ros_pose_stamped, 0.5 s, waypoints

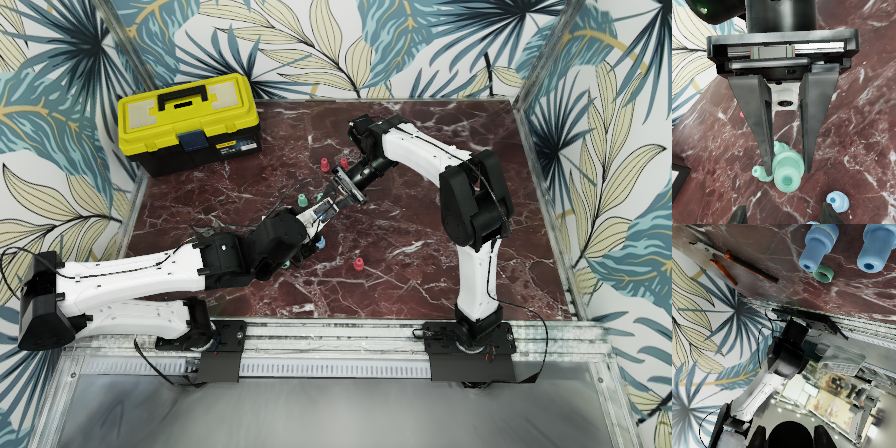R 256 22 161, -46 76 -46, -62 -65 -44, 24. L 206 46 202, 77 -40 -50, -63 -62 -47, 37. Camera -159 -24 879, 46 2 -89, 1 -100 -2
right_pose: {position: {x: 0.2559, y: 0.0223, z: 0.1606}, orientation: {x: -0.829, y: 0.211, z: 0.371, w: 0.363}}
right_gripper: {position: 0.0242}
left_pose: {position: {x: 0.2064, y: 0.0459, z: 0.2019}, orientation: {x: -0.748, y: 0.437, z: -0.499, w: 0.023}}
left_gripper: {position: 0.0369}

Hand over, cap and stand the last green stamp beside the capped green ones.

right_pose: {position: {x: 0.2558, y: 0.0226, z: 0.1669}, orientation: {x: -0.827, y: 0.212, z: 0.372, w: 0.365}}
right_gripper: {position: 0.0000}
left_pose: {position: {x: 0.2327, y: 0.0338, z: 0.1866}, orientation: {x: -0.750, y: 0.437, z: -0.496, w: 0.023}}
left_gripper: {position: 0.0376}
